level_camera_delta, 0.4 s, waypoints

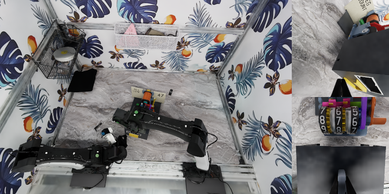R -28 772 335, 2 94 35, 97 6 -23, 10. L -103 849 300, 35 51 79, 63 -75 20, 0. Camera 936, 2 83 56, 100 -2 0

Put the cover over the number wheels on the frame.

R506508507502501494490 L530500497502503496500
